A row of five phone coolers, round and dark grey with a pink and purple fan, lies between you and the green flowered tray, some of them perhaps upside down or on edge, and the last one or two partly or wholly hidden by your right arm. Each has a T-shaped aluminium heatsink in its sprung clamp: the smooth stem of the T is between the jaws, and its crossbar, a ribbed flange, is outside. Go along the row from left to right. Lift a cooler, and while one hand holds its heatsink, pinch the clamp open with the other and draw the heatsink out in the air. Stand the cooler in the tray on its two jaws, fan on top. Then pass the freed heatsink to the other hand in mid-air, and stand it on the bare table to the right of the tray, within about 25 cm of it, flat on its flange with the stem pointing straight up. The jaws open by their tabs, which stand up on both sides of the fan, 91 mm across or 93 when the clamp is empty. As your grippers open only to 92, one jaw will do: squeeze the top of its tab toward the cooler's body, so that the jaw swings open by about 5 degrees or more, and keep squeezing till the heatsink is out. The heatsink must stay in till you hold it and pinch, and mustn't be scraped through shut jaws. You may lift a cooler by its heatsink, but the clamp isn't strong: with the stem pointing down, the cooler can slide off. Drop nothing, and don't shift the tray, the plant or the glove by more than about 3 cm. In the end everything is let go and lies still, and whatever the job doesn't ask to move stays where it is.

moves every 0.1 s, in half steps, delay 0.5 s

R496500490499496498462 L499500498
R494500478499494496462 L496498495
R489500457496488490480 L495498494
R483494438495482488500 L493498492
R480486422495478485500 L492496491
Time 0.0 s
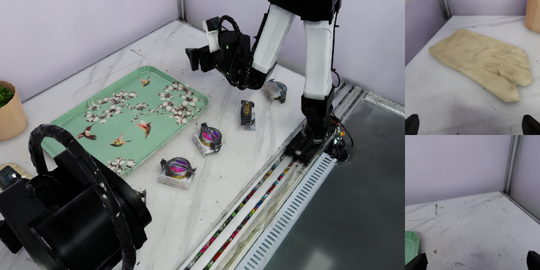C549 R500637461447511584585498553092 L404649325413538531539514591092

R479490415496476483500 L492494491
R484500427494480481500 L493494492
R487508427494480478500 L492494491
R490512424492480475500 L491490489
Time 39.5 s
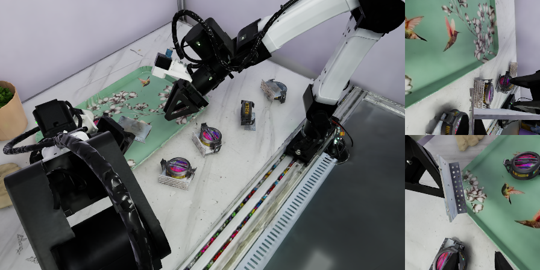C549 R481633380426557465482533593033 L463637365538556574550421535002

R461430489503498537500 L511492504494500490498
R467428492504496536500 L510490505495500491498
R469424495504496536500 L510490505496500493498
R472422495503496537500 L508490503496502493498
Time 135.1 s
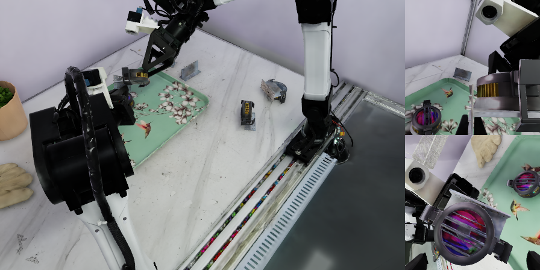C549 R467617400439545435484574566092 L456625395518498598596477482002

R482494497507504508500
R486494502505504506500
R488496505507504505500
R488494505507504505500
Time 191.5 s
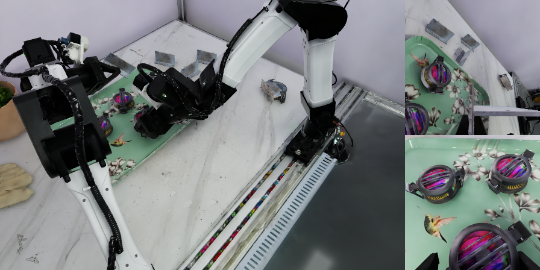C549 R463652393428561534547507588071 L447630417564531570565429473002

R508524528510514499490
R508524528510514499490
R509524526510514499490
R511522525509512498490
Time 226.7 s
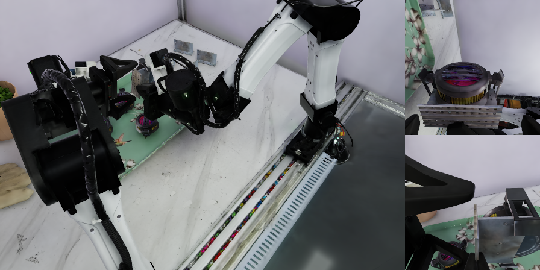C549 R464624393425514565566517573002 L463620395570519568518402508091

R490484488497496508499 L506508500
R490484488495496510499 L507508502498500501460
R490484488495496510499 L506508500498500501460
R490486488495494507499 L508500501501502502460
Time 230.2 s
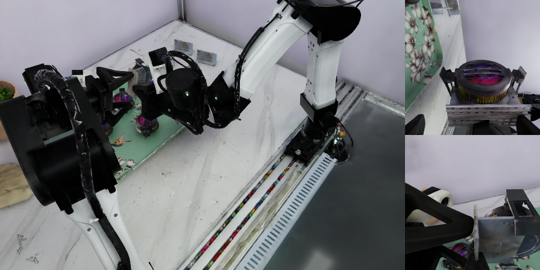C549 R463621391422512562563522575002 L460624392571521567520402509085

R506514510502504493499 L487478488
R506512510 L489478491
R506510510 L491478492
R505506509 L495482494
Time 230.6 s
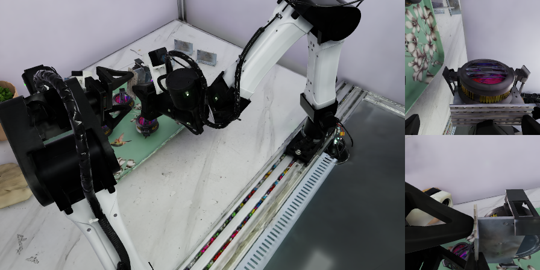C549 R463621391422512561562522575002 L460625391571521567521403509091

R504504507 L500484497
R504502505 L502486499
R504502505 L500488500
R504502505 L500492500
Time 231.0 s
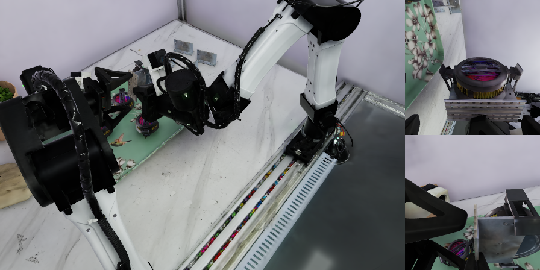C549 R463623391422514561563519575002 L459624391571521567519402509091

R504502505
R504502502
hold
hold
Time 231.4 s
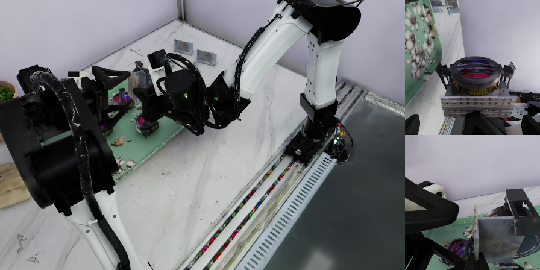C549 R463623391422515561563519575002 L459623390572520567519402509091

hold
hold
hold
L504502505499498498500
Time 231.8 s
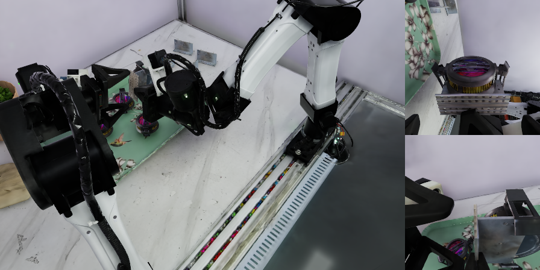C549 R463623391423515562564519575002 L459622390572519567519402508091

L507504508
L511506509499496498500
L512510508497494497500
L518514508495494497500
L517512514495492497500
L514512517496492498500
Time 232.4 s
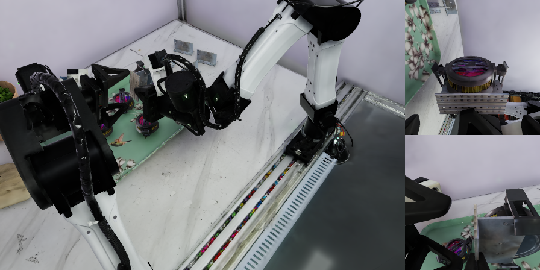C549 R463624391423515562564518575002 L459622390571519567519402508091

L513512515497494500500
L512512516496494501500
L512512516496494501500
L513516515494494500500
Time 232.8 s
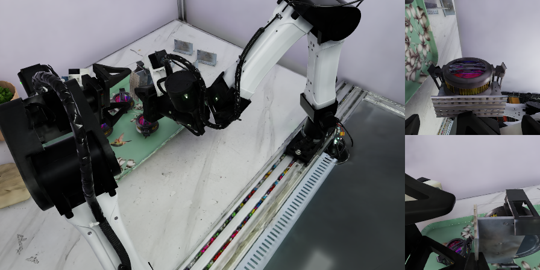C549 R463624391423515562564518575002 L460622391571518568518402507091

L513516515494496500500
L510518512494496500500
L505518509494496500500
L502520509494494500500
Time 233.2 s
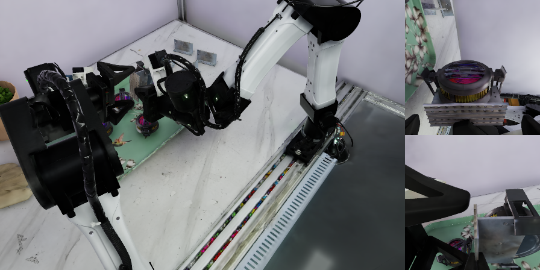C549 R463624391423515562564518575002 L462621393570517569517402507091

L502520506494496500500
L502520506494496500500
L502520506496496501500
L502518506496496501500
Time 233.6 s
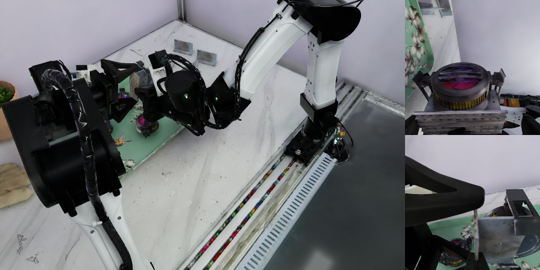C549 R463624391423515562564518575002 L463621394570517569517402507091

L501518504
L498514501
L498510501
L500510500
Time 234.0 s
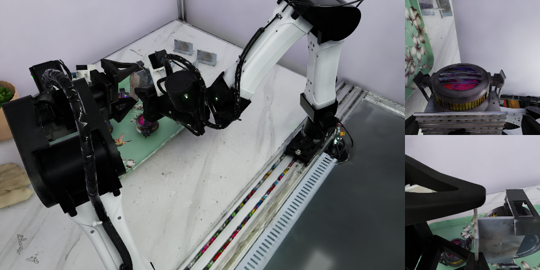C549 R464624391423515562564518575002 L463621394570517569517402507091

L500508500
L500508500
L500506500
L500506500
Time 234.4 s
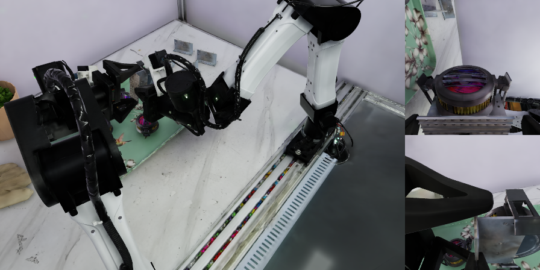C549 R464624391423515562564518575002 L464622395569519570518402508091

L500504500
L500504500
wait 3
L500500500499500498495
L500500500499500498495
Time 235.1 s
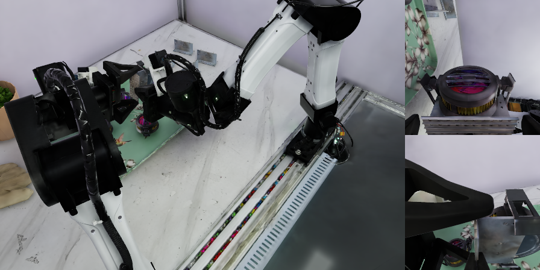C549 R464624391423515562564518575002 L464623395569519570518402509091

hold
hold
hold
hold
L500498500500500500460
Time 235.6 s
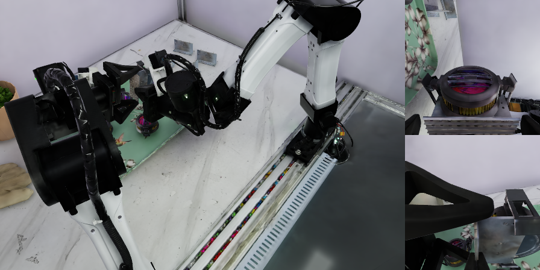C549 R464624391423515562564518575002 L464623395569519570518402509088

L500498500500500500460
L500500500500500500460
L500500500500500500460
L499500498500500500460
hold
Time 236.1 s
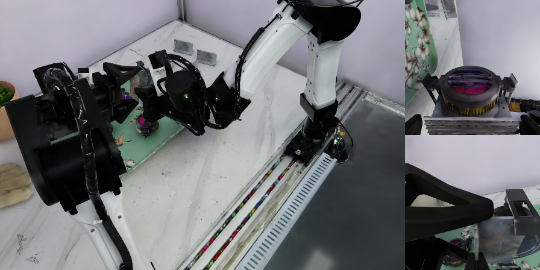C549 R464624391423515562564518575002 L464623395569519570517402510081

hold
hold
hold
R500498500500500500517
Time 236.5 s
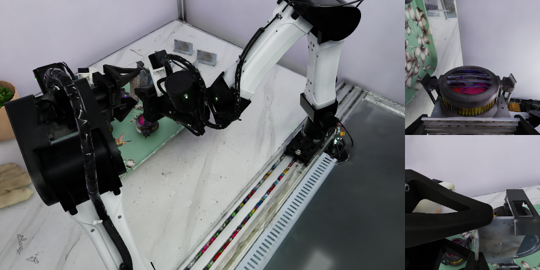C549 R464624391423515562564518575002 L464623395569519570517402510075

R499498498500500500517
R499500498500500500513
R499504498 L500496500
R508504493 L501494502
R517504486 L501494502
R536500474 L500494500
R552500463 L498494501
R562504473501492486500 L500494500
